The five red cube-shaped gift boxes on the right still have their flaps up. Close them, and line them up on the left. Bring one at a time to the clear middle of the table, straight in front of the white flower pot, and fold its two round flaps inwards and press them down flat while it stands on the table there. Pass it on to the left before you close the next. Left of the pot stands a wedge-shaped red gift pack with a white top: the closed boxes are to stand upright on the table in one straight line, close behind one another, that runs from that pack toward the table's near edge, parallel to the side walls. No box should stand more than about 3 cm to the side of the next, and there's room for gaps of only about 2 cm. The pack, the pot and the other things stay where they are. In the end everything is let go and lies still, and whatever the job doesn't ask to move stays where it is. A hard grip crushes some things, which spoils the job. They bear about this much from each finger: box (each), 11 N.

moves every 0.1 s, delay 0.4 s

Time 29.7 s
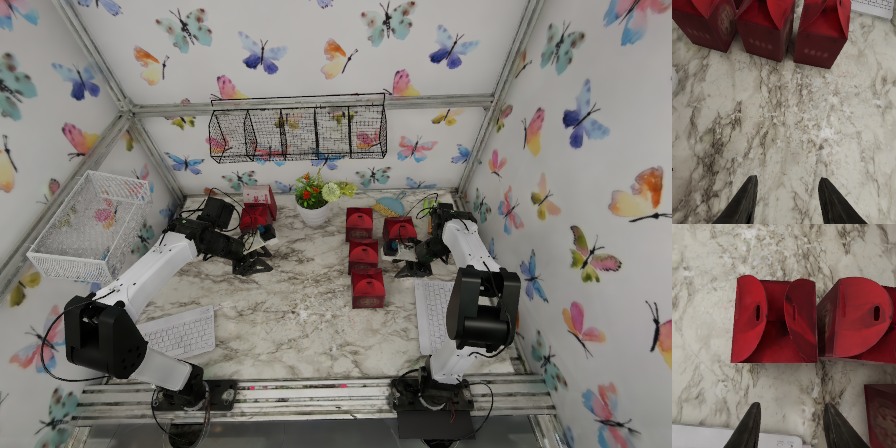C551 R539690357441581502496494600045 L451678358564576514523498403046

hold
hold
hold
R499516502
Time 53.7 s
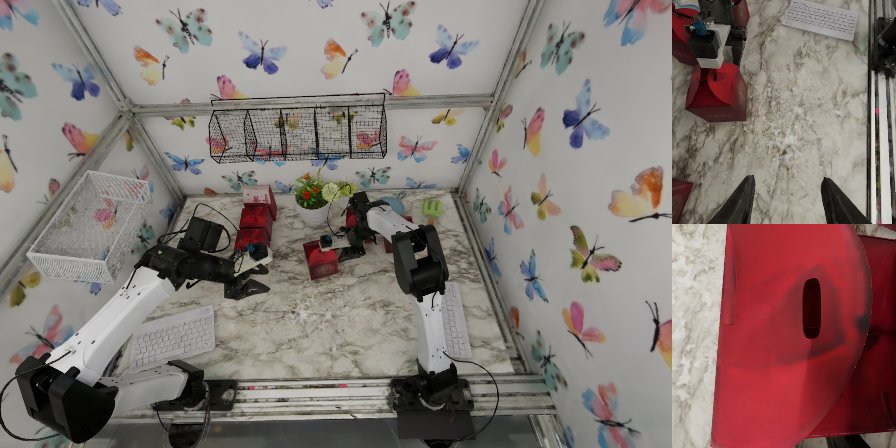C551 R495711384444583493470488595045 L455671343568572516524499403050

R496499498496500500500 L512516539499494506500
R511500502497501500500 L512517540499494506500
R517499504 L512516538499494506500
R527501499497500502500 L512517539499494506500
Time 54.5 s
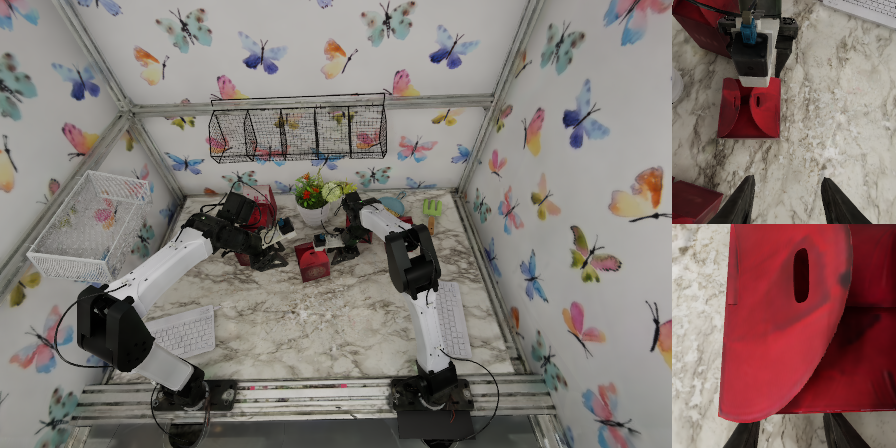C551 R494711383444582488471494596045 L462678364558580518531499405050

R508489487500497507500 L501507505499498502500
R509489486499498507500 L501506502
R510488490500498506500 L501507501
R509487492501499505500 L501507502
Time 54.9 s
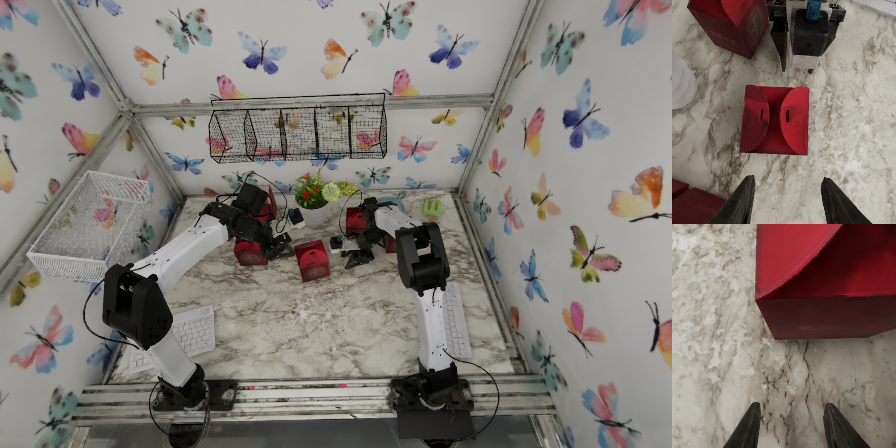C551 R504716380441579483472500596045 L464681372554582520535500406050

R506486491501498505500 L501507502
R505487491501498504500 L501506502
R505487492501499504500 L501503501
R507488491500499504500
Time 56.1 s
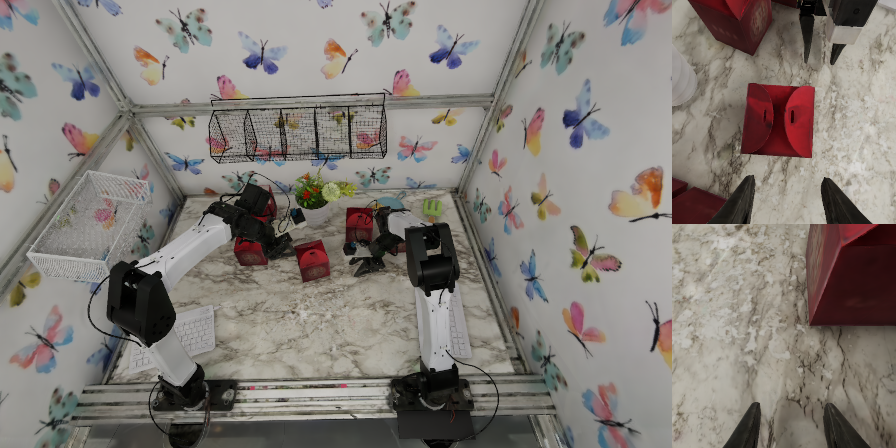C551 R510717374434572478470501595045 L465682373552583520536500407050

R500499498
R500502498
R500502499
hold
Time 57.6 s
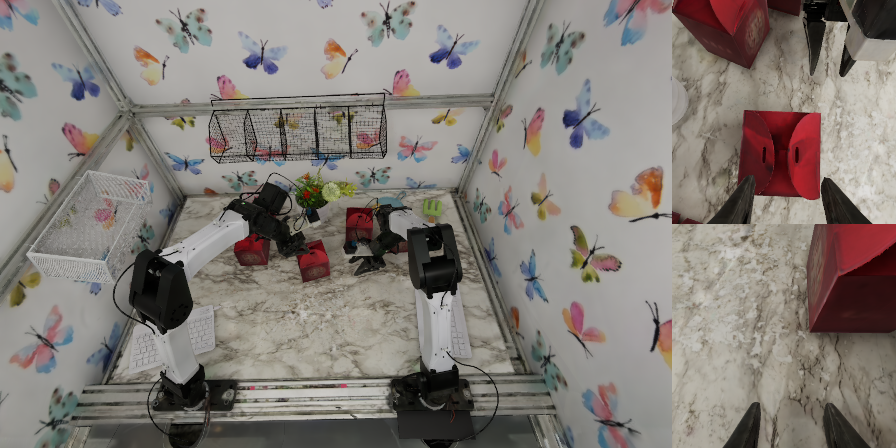C551 R510713373434572479469499595045 L476688379552583518534499406050

L501524501498499501490
L499520500499499501490
L498519499499499501495
L498518499499499501490
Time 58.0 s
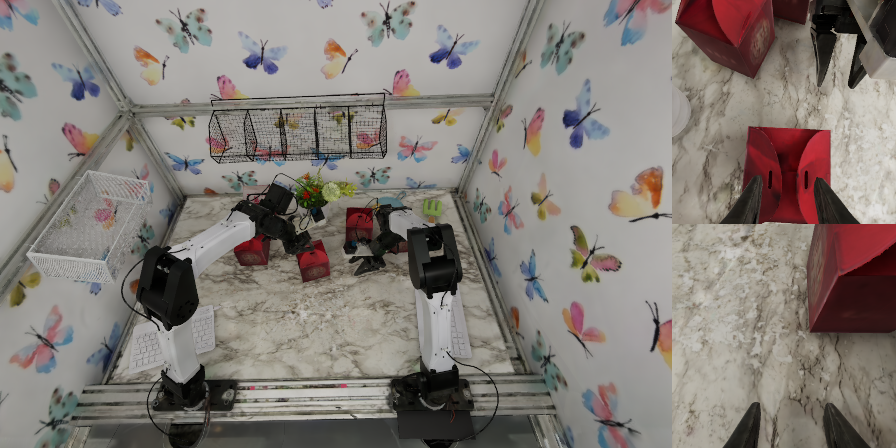C551 R510713373434572479469500595045 L478692381553582520535500406037

L498517499499499501490
L498518499499499501495
L498519499
L498517498
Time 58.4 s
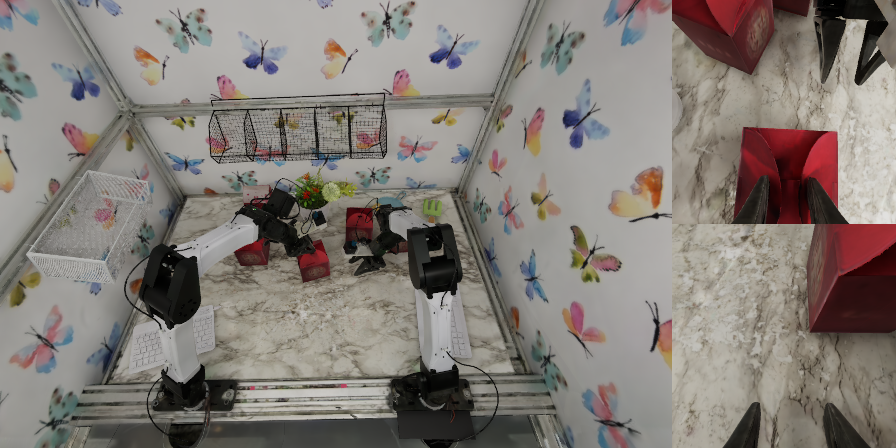C551 R510713373434572479469500595045 L478695381553582520535500406026

L498514498
L498511498
L498510498
L497511498
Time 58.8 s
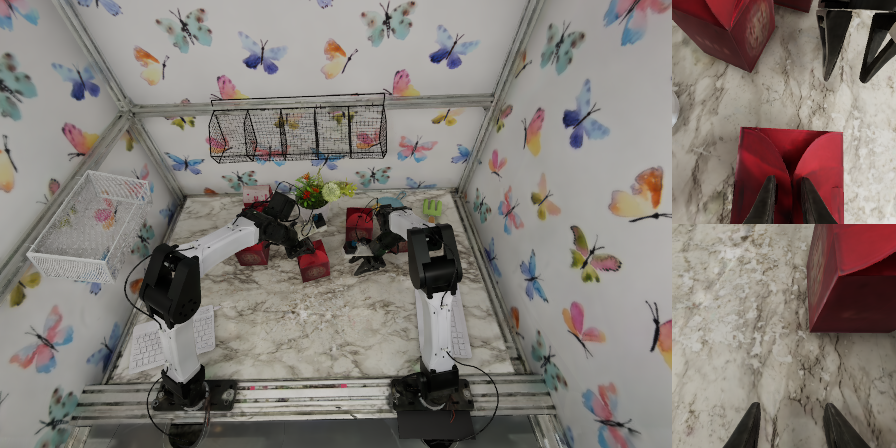C551 R510713373434572479469499595045 L478697381553582521535501406021

L497510497
L498507498
L499502499
hold
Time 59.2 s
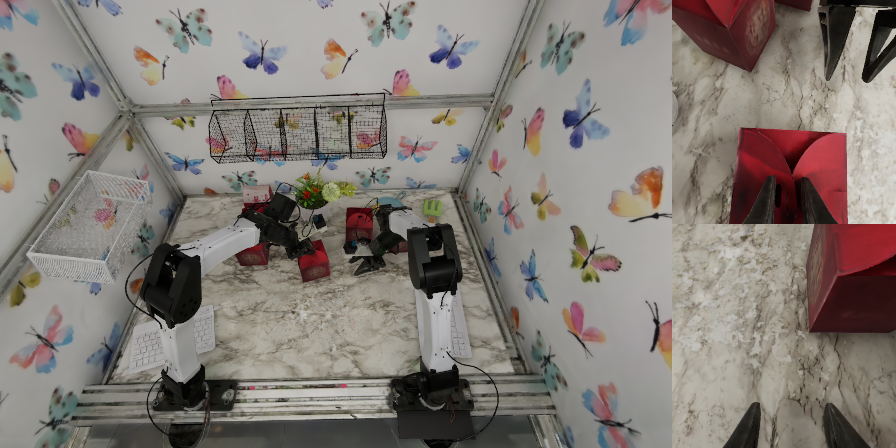C551 R510713373434572479469499595045 L478698381553582521536501407021

hold
L496487503500500500506
L493473507500500500506
L492461510
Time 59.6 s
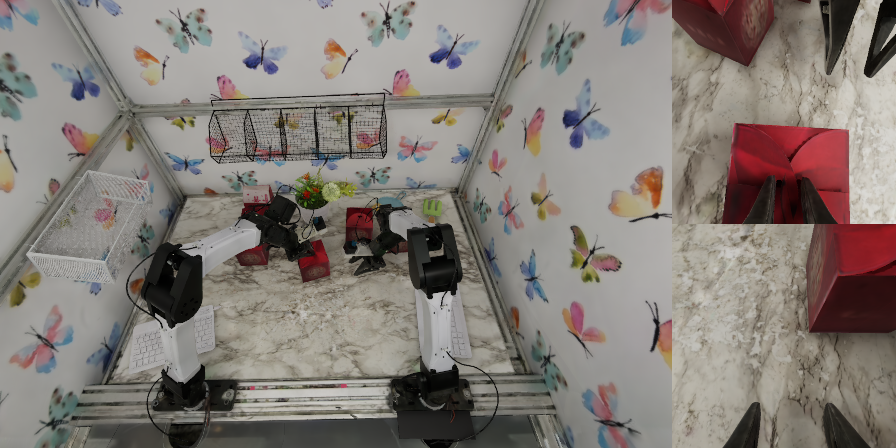C551 R510713373434572479469499595045 L477700381553583520536500407021

R489499508501500499500 L489454518501499499511
R478498515503500498500 L482456521500498499511
R470497524505501498500 L477463520498498500505
R476498519505501498500 L483477510497499500500
R480499519504502497500 L484476508497500499508
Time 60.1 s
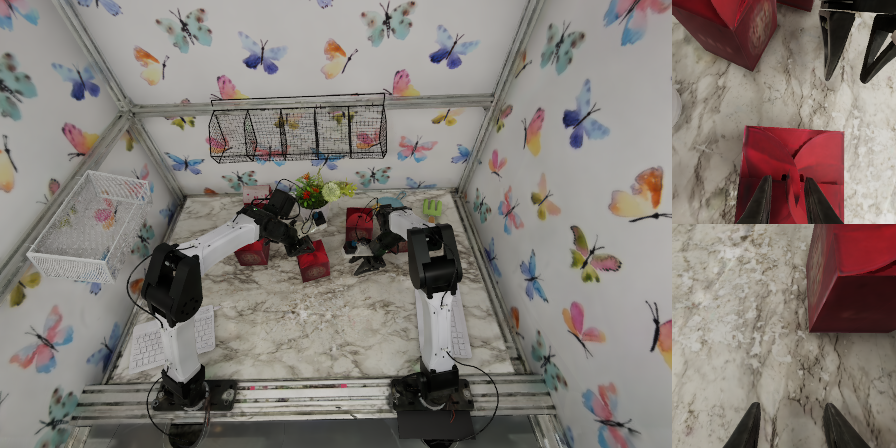C551 R510713373434572479470499595045 L477691384553582522537501407031

R482500520503502496500 L485472509497499499508
R478499526504502496500 L483463517499498497500
R483500519504501496500 L485470512
R484501512502501497500 L484471509498499498507
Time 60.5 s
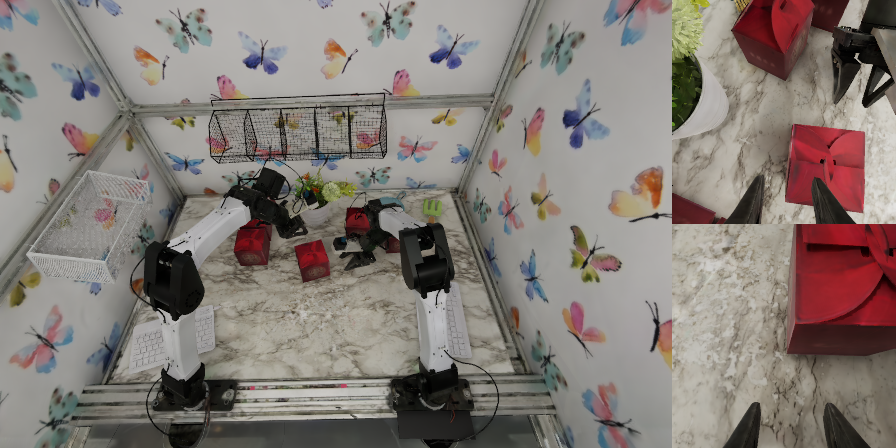C551 R501712377434573481468496595045 L471683391551583524541501409040

R486501509502502497500 L484472509497499498507
R483501512502502497500 L482465516498498497500
R486501510502502497500 L484474507497499498500
R482501506502501497500 L489486496496500499500
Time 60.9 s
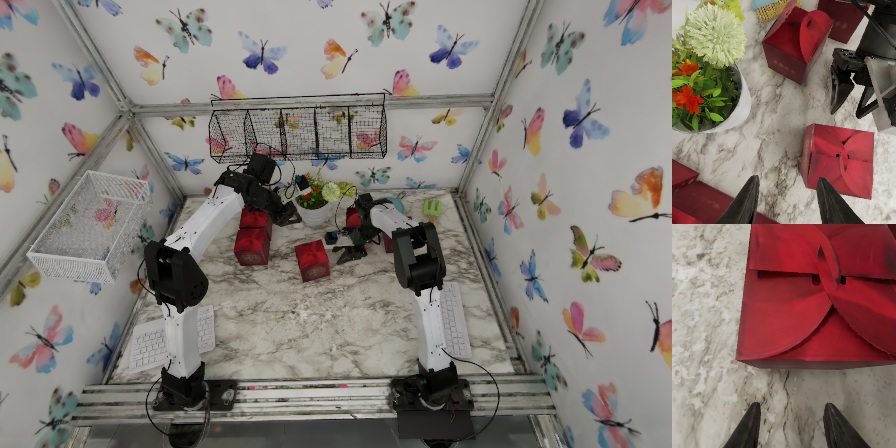C551 R495711382435574484469493595045 L466674397551582527545502411047

R479502501501501497500 L495498486494502500500
R468502498 L499499488496503499500
R460502496501500498500 L501497492498503498500
R467502500 L502496493499503498500
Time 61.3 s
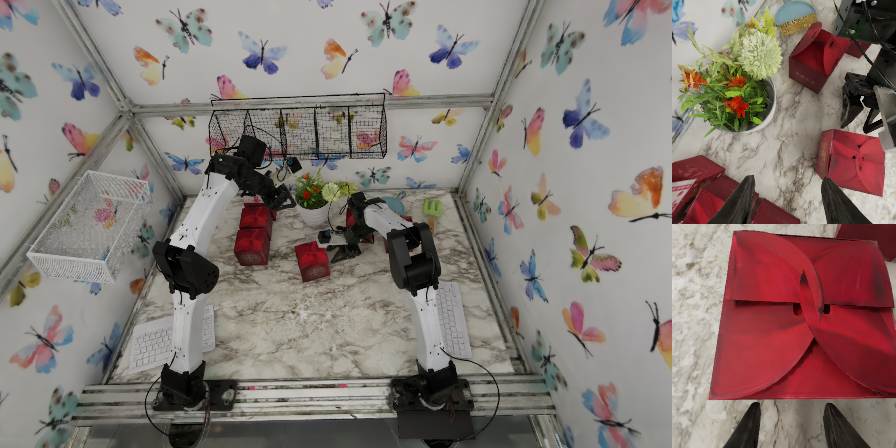C551 R491711383435574484469494595045 L462665405551580531549503413050

R467501501501500498500 L501495495
R466501500 L500495496
R468501500 L500495498
R465501493501506498500 L500495500
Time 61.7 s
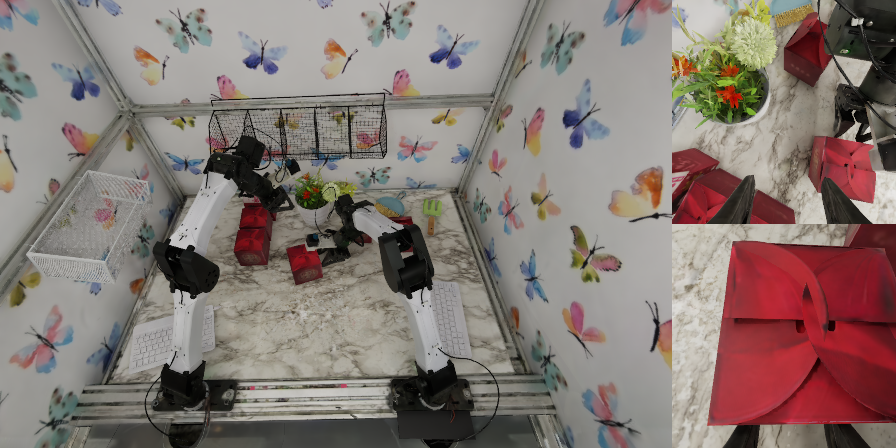C551 R478711379436575481466495594045 L462666402551582527548500412050

R461501491501511499500 L499495501
R467501494501513499500 L499495501
R467495495503519500500 L499495501
R465483499506524502500 L499495501
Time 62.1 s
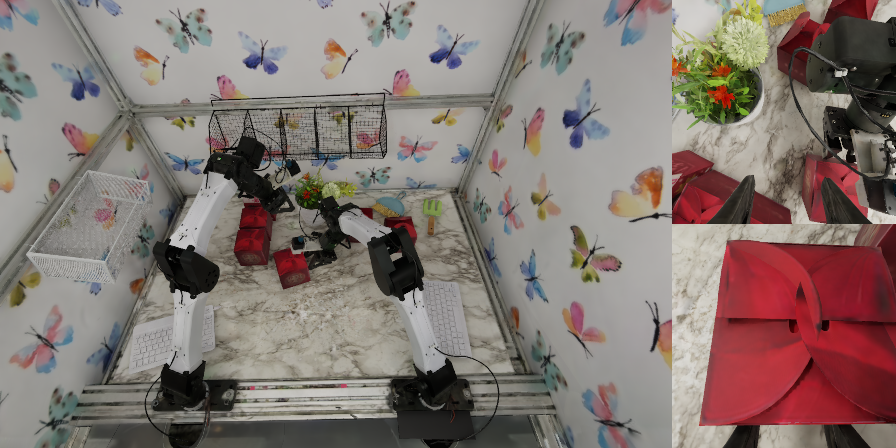C551 R468712375437575480467498594045 L462667402552582526546498411050

R458477502507527503500 L499495501
R453473507508526505500 L499496501
R458475513508522505500 L499497501
R467479517507517505500 L499498501
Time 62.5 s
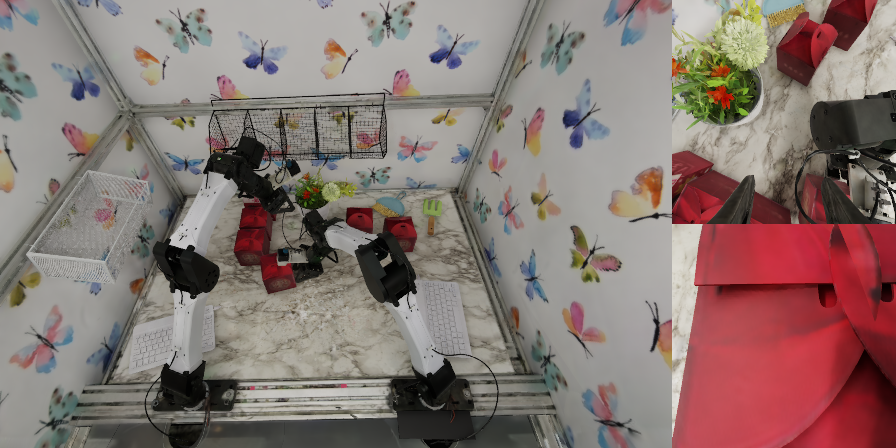C551 R462719368439577483479505598045 L462666401552581526546498411050

R473481519507511504500 L499498500
R475481520507508504500
R476483520507505504500
R481492514505504503500
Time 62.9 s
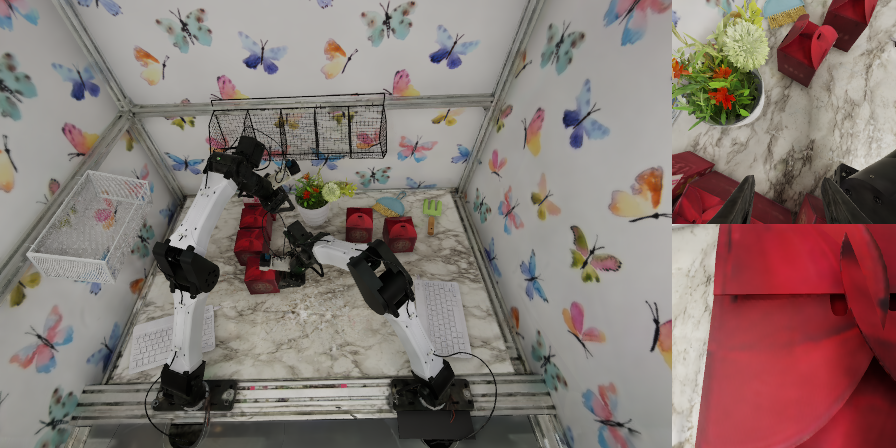C551 R449716364437578495496503600045 L462666402552581526546499411050

R484498510504502501500
R485498510504501501500
R484495511504500502500
R484494510504499502500
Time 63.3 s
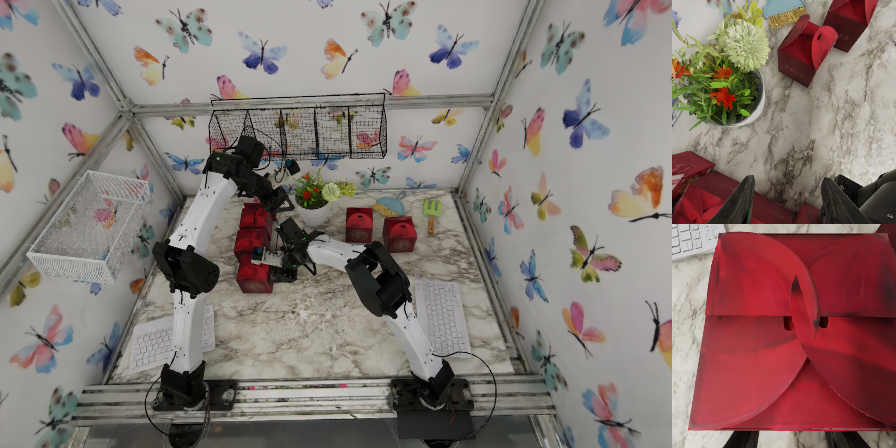C551 R444712367435576500500500600045 L462666402552581526546499411050

R484495509504499501500
R486496507504499501500
R490497505503499501500
R493497504503500501500
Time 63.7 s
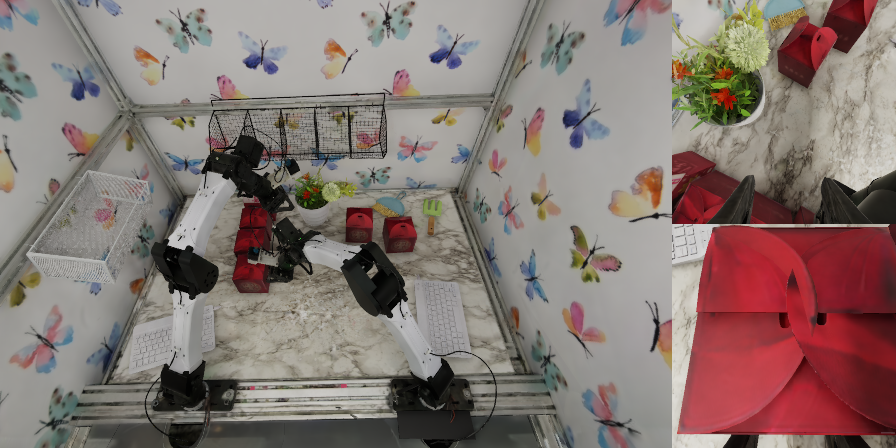C551 R442713368435576500500500600045 L462665402552581527546499411050

R493496506504500501500
R493495506504500502500
R493495506504500502500
R493496506504500502500
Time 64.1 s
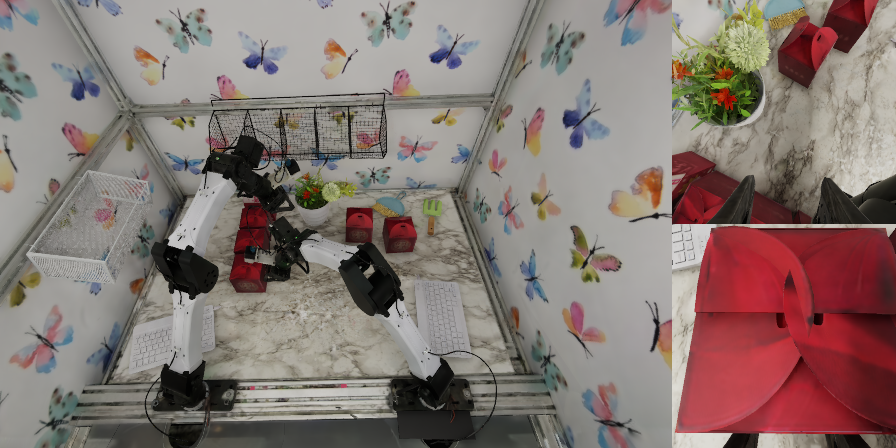C551 R440713369435576499499501600045 L462665402552581527546499411050

R494497505504500501500
R496498505503500501500
R498498504
R500499503
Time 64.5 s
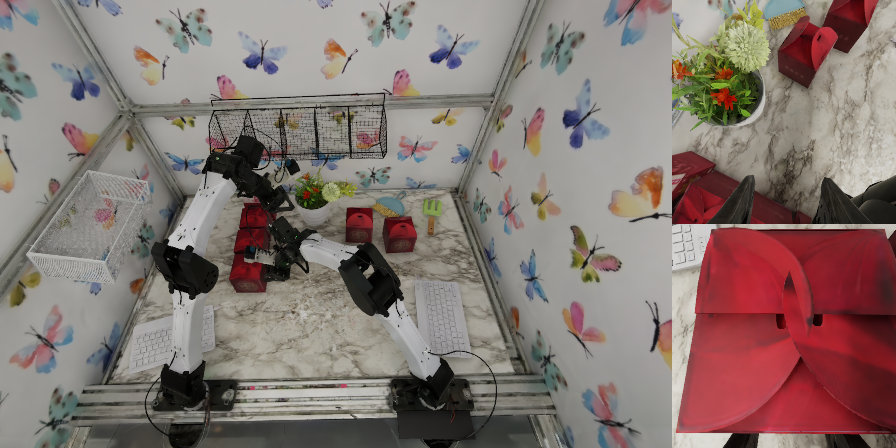C551 R439713369435576499499500600045 L462665402552581527546499411050

hold
hold
hold
hold
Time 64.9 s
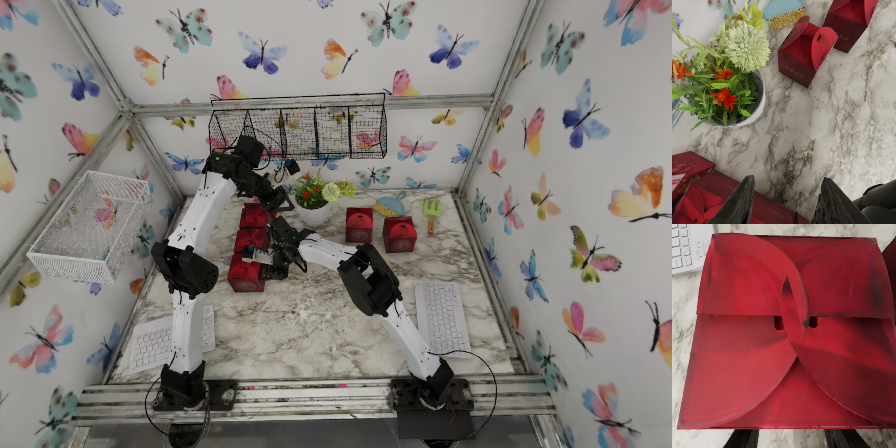C551 R438712370434575501499498600045 L462665402552581527546499411050

R510498493500501500507
R519496485500501499507
R522494486500502499525
R517480495502503500521
R519467506505507501520
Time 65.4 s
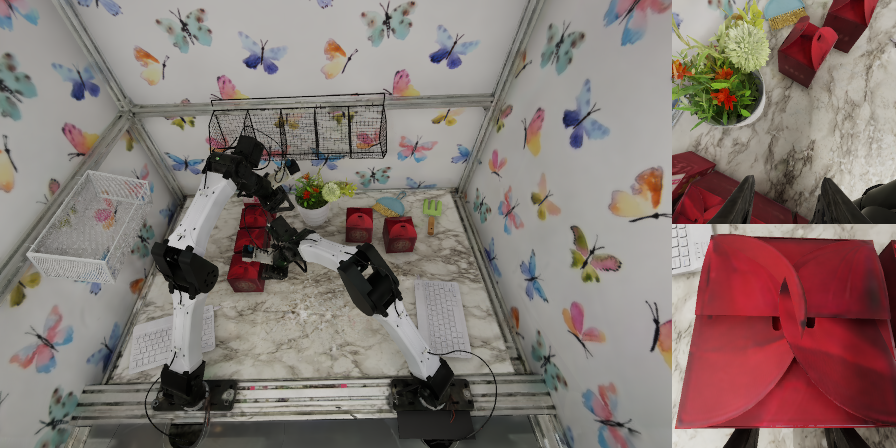C551 R438712370434575501499497600048 L462665402552581527546499411050

R529466508506511498509
R542470508504515495505
R548471512503518493500
R547475512502519492500
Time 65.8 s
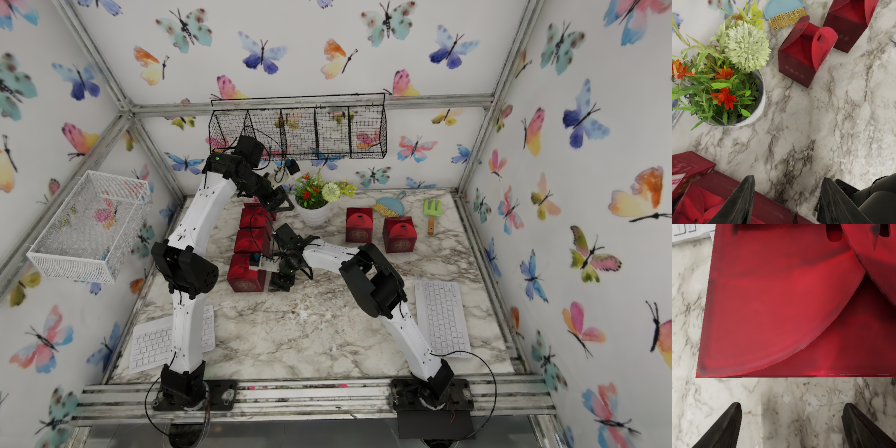C551 R444715366437578501500499600076 L462665402552581527546499411050

R548478509501519491500
R551481506500520490500
R548483503499519490500
R550482504499520490500
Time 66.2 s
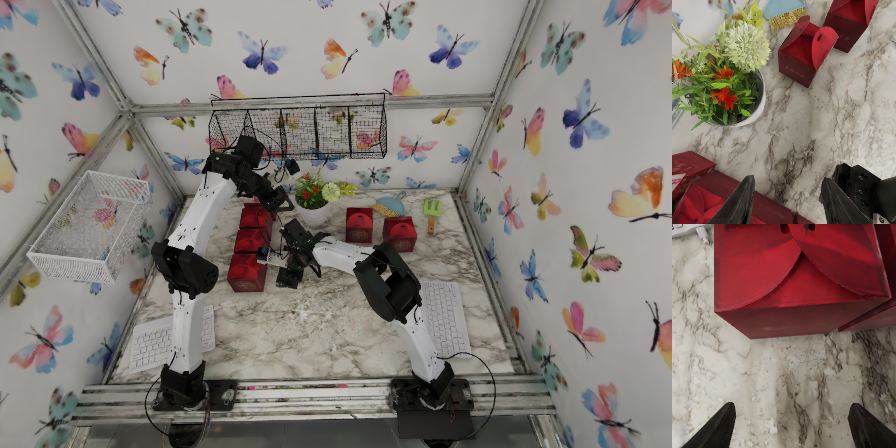C551 R455708369443581513513493599081 L462665402552581527546499411050

R552481505499521490500
R548484503498519491500
R550484503498520490500 L500501501500500500482
R552484503497521490500 L501501501500500499482
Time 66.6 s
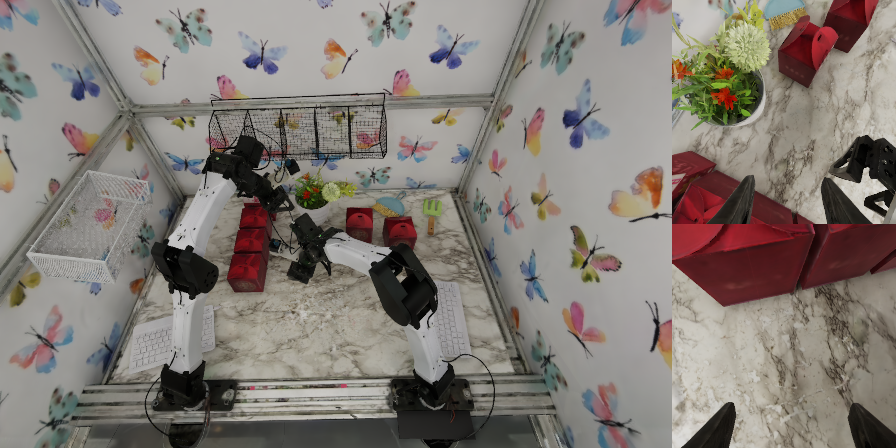C551 R468703371454586524530490595081 L462665402552581527546499411050

R546486500497519491500 L501501501501500499490
R548484502497520491500 L502501501501500499481
R549481504497522490500 L502497501503500498481
R541481503498519492500 L503492502504500497490
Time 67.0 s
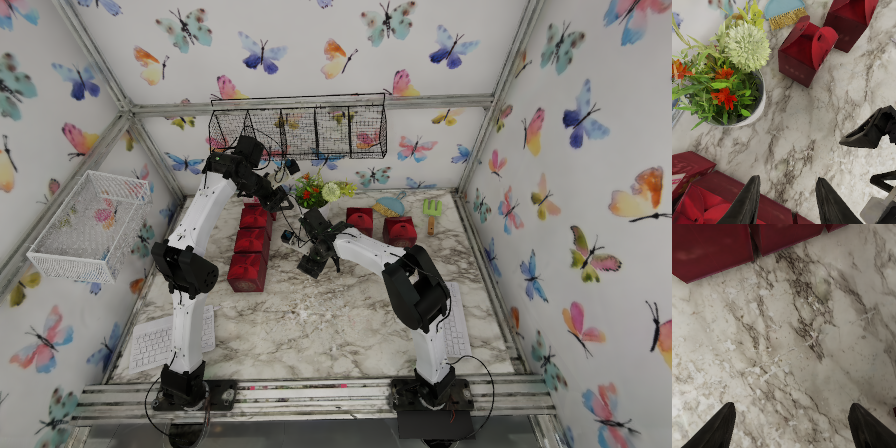C551 R479701374465589529543487589081 L462666402552581527547499411033

R543477507498521492500 L506496503507500495493
R546477507497522492500 L510501505509499492493
R539480505498519493500 L511501505508500492500
R541483506497520492500 L520503511514500488500
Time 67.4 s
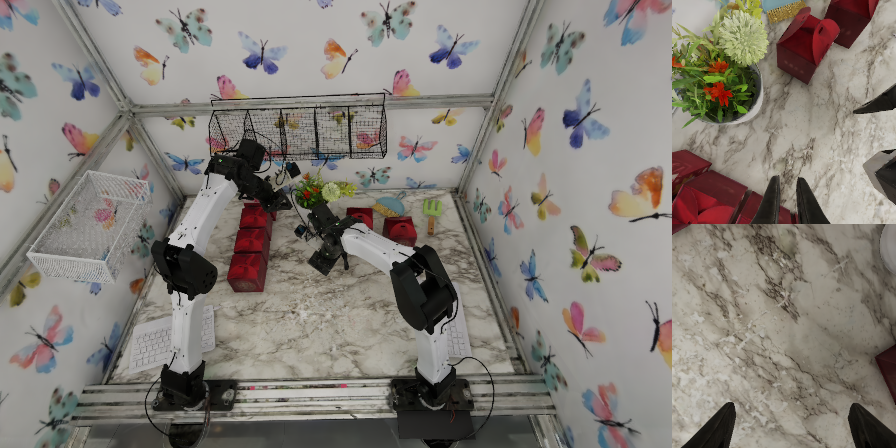C551 R490699376479593531556486581081 L462669401552582525547498412014

R543487505495522491500 L530509514519501484500
R536489504495518492500 L527508510516501486500
R538493506494520492500 L533505515520502485500
R540497504492521490500 L538501519524502483500
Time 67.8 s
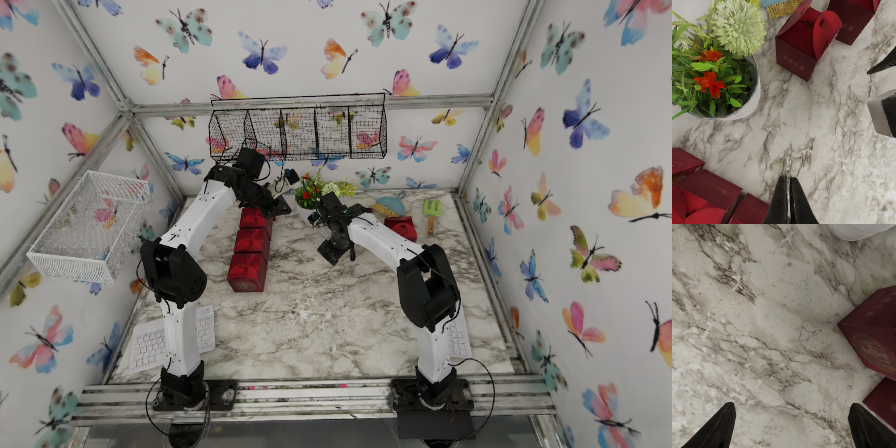C551 R501693380491594533570482569081 L462675401554578530549500413005

R535497503492519491500 L534501513521502484500
R539496506492521491500 L535503513522503483500
R542494507491523490500 L537501516524503481500
R535495504492519492500 L531496513520503484500
